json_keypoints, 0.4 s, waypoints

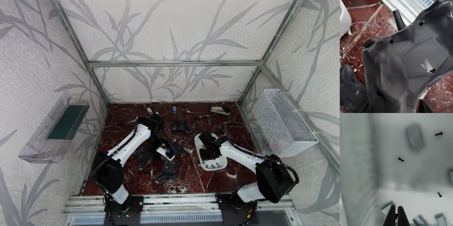R 242 -172 48, 15 3 -99, 13 -99 -1, 2. L 196 86 174, -35 -40 -85, -73 68 -2, 52. Camera -82 64 912, 62 -2 -79, -2 -100 0
{"right": {"points": [224.2, -175.7, 166.9, 240.5, -161.1, 48.4, 243.4, -182.8, 48.2]}, "left": {"points": [238.7, 134.2, 276.0, 170.1, 110.4, 173.9, 222.8, 61.7, 175.1]}}

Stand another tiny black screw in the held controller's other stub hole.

{"right": {"points": [168.2, -181.3, 234.9, 207.4, -129.1, 133.8, 216.5, -146.6, 130.2]}, "left": {"points": [238.5, 134.3, 275.8, 184.9, 96.9, 174.0, 207.7, 75.7, 174.5]}}
